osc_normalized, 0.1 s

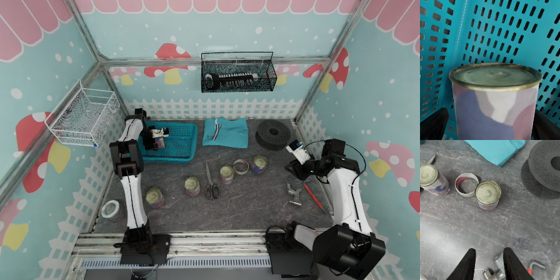R 264 -315 208, 51 36 -79, 57 -82 0, 29. L 521 359 48, 22 -14 -97, -95 -26 -18, 93. Camera -118 42 881, 62 -1 -79, -1 -100 1

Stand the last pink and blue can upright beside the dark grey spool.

[0.000, 0.000, 0.000, 0.000, 0.000, 0.000, 0.35, -0.003, 0.001, -0.005, 0.003, 0.007, -0.006, -0.99]
